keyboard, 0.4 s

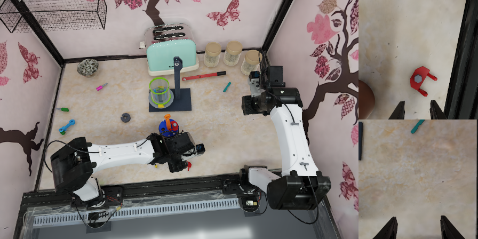R 267 700 413, -3 90 43, 100 -1 10, 53. L 3 848 240, 33 94 10, 24 2 -97, 29. Camera 915, -1 89 45, 100 1 0

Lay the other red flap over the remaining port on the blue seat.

R> d1 w1 x1 L> d6 f15 w1 x1
